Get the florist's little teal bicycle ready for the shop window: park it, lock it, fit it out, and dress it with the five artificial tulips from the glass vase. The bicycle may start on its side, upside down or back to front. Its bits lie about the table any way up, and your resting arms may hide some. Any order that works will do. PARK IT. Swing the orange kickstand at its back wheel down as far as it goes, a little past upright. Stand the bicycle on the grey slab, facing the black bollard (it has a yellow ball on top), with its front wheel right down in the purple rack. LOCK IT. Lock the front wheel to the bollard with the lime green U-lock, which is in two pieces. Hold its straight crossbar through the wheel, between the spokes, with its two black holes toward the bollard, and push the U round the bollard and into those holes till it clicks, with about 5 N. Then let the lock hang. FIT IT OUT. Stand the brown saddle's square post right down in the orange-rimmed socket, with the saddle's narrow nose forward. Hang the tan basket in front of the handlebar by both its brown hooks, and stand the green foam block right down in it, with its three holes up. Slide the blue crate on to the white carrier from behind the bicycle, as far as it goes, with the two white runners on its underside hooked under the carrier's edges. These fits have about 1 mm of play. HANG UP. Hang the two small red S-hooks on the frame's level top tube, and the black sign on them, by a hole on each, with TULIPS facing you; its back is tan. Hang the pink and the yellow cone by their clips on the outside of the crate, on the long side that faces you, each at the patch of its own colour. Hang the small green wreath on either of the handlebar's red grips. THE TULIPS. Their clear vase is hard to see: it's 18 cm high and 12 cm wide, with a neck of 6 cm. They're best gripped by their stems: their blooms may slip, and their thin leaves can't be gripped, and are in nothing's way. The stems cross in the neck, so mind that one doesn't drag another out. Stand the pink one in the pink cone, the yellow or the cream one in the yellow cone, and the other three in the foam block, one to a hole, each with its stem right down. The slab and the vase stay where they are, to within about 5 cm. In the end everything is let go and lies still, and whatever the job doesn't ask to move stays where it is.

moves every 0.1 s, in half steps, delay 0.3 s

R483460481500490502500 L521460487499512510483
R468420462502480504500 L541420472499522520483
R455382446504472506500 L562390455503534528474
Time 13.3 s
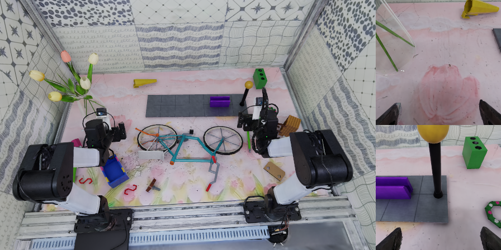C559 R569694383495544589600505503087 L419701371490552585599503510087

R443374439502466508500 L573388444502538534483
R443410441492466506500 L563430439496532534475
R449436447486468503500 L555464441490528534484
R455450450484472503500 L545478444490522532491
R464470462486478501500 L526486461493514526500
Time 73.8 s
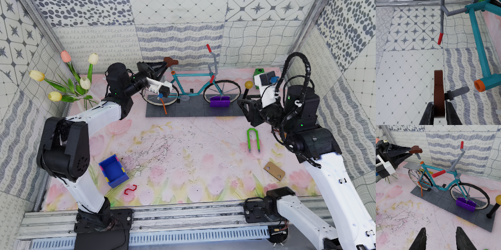C559 R545634355446538575584517552030 L480644402575500566499600502011

L502514496492492496490
L504516494492494496490
L504518492494496496490
L502518492494496498490
L504518492494496498490
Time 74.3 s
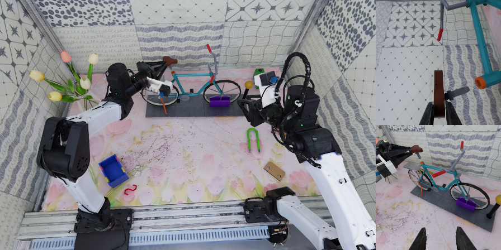C559 R545634355446538575584517552030 L479644403572500569499600501011

L506520494494498498490
L506520494
L506522494
L506526494494498498490
L506530494494498498490
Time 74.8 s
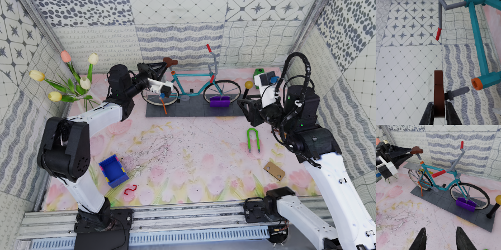C559 R545634355446538575584517552030 L479645403572500570499600501011

L508532494492498498490
L506530496492498498490
L506526496492498498490
L504524496494498498490
L504524496492498500490
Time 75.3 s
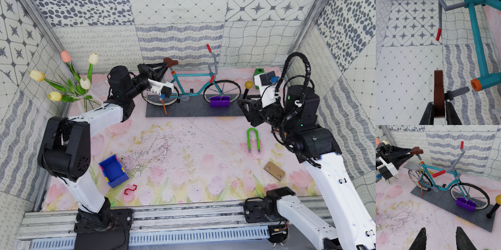C559 R545634355446538575584517552030 L480645403571499570500600502011

L504526496492498500490
L504522496492500500490
L502516498
L500508500
L500506500
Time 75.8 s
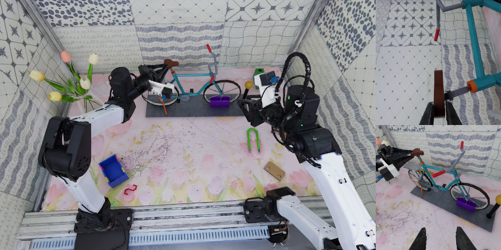C559 R545634355446538575584517552030 L480647402571500570500600501011

L500506500
L500506500
L500506500
L498506500
L498506500
L498504500
L500504500
L500504500
L500504500
L500510500
L502514500
L504518500
L504522502
L502518502
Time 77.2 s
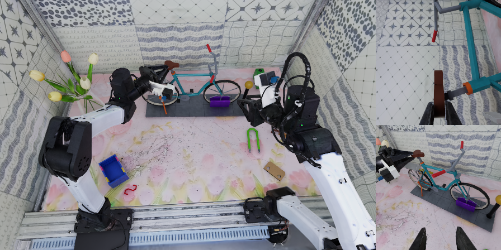C559 R545634355446538575584517552030 L480648402571500570500600499011

L502516502
L502516502
L502516502
L502514502
L500508502
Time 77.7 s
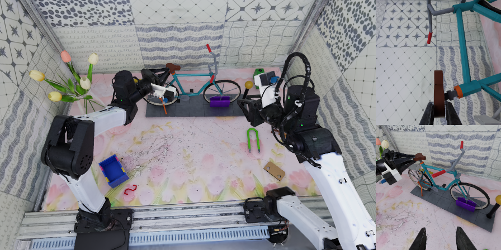C559 R545634355446538575584517552030 L481651402572501570500600499011

L498504502
L498504500
L498504500
L498504502
L498504502
L498504502
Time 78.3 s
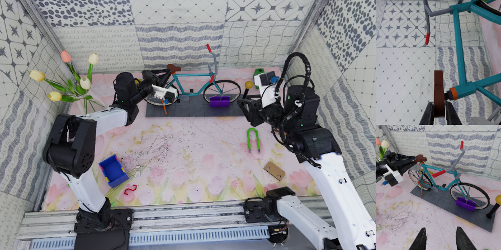C559 R545634355446538575584517552030 L482653402572501570500600499011

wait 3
L500504500
hold
L500504500500500500518
L500504500500500500518
L500502500500500500515
L502488500
L502488498
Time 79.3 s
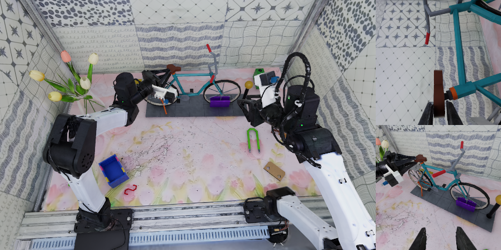C559 R545634355446538575584517552030 L482654402571501570500600498020

L502488498
L494488492
L489488485
L483488477
L477488471
L474488469
L471488473
L477486475
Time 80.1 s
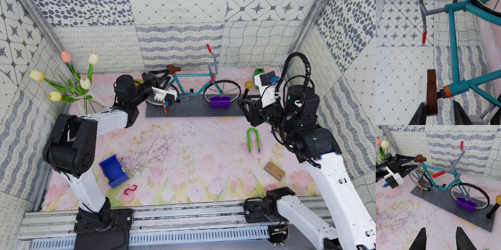C559 R545634355446538575584517552030 L481655401571501571500600499028

L483468475506504498500
L487454473510504497500
L487448475512504497500
L487452475512504497500
L489456479512504497500
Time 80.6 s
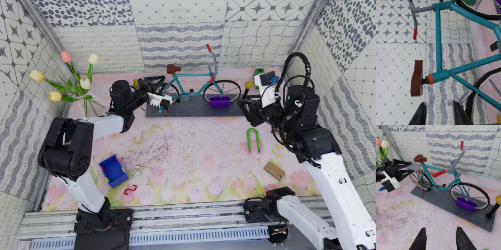C559 R545634355446538575584517552030 L476660397570506571499600493028

L493456482512504497500
L497454486512504497500
L499452488514504497500
L499452488514504497500
L499452488514504497500
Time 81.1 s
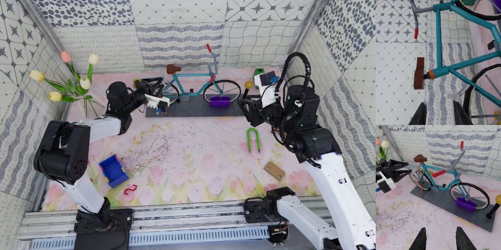C559 R545634355446538575584517552030 L475660395570506571499600493028

L499456490512504497500
L498468494510502499500
L500488498
hold
L500504502
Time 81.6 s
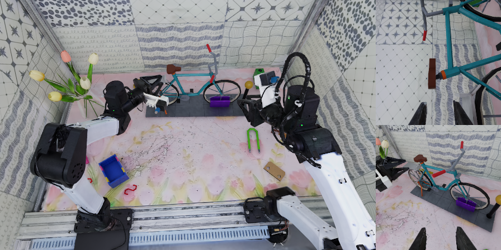C559 R545634355446538575584517552030 L474654394571502571500600498028

L500504502
L500504502
L500504502
L500504502
L500504502
L500504502
L500504502
L500504502
L481516481484494497500
L462530462470488494500
L462528462468488494500
L456522458464484492500
L450528455458482492500
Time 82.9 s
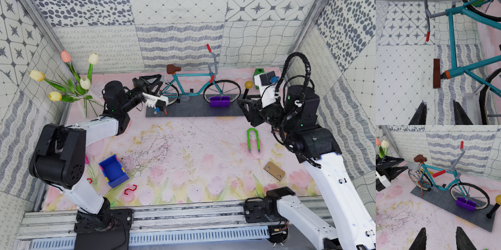C559 R545634355446538575584517552030 L474655392571502571500600497028

L458536460462484492500
L454542458458484492500
L450548451454482492500
L458546458458484494500
L454542452456484492500
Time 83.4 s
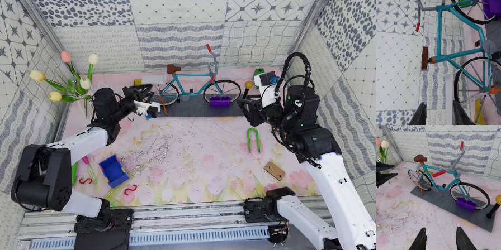C559 R545634355446538575584517552030 L466657383565513574504598479028

L453548448452482492500
L460548454458486492500
L459550448454484492500
L455554444450484491500
L462548450458486494500
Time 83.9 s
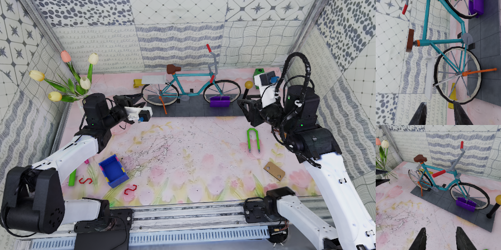C559 R545634355446538575584517552030 L456662375559527576510591459028

L461550442456486492500
L459556434450486491500
L465550444456488492500
L465548436454488490500
L466550430453488488500
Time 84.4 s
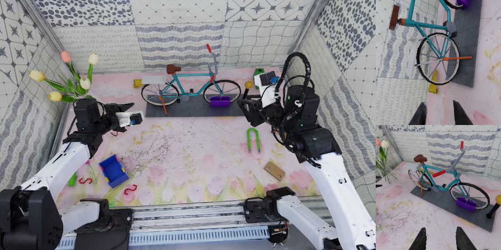C559 R545634355446538575584517551030 L448667367552542575518580443028

L473538441461490488500
L473536437459490488500
L472538430455490486500
L475528443463492488500
L475522441463492488500
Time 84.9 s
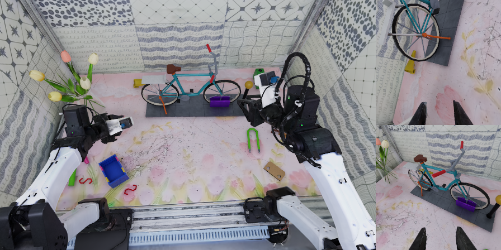C559 R545634355446538575584517551030 L438675357545557569527564428028

L473520437461494488500
L477514445467496488500
L477522439463494488500
L477530431457494486500
L483526441465496486500
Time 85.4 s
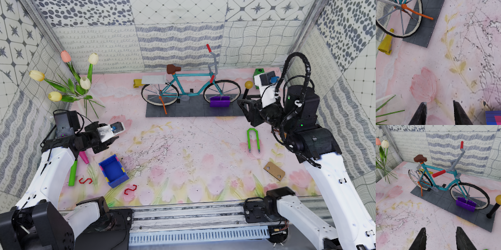C559 R545634355446538575584517551030 L430681348541570558538545419028

L483522441465496486500
L487520441465496486500
L483518443465494486500
L492512456475498489500
L496510460476500491500
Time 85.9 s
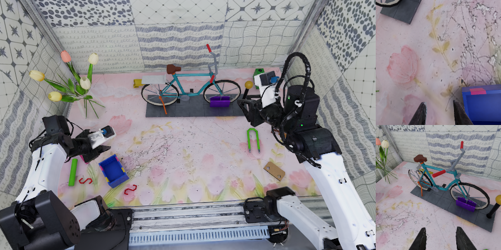C559 R545634355446538575584517551030 L422686338539580546547526415028

L496508464478500491500
L492508466478498493500
L494508468480498493500
L498506470482500493500
L497504472482500493500
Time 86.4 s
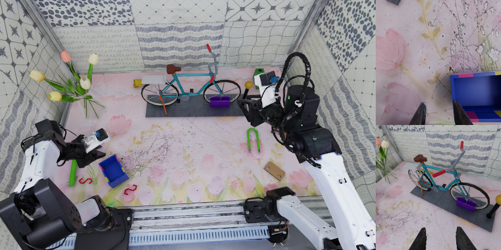C559 R545634355446538575584517551030 L418689333541583537551513415028

L497504474482500493500
L497502474482498495500
L499502476484500495500
L503500478488500495500
L505498482490502493500
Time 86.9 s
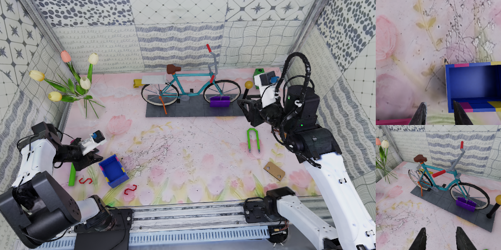C559 R545634355446538575584517551030 L416691329541585532553506416028

L509496484490502493500
L509496486490502493500
L509496486492502494500
L509496486492502494500
L509498488492500496500
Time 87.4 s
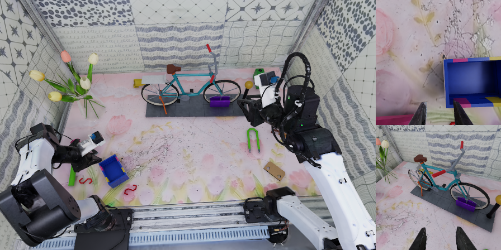C559 R545634355446538575584517551030 L415691328541586531554504416028

L506498492494500496500
L504498496
hold
hold
hold
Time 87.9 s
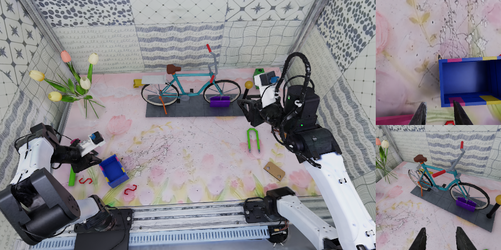C559 R545634355446538575584517551030 L415691327543586528553500415028

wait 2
L506516504502496500500
L514534507502494502500
L518544507502494502500
L520544509
L511536515504494502500
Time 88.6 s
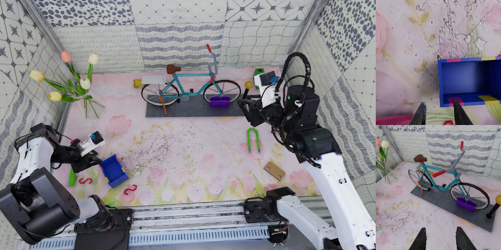C559 R545634355446538575584517551030 L416691327543586527554500416028

L507530516504494502500
L505526510
L506526508
L508526504
L510528505
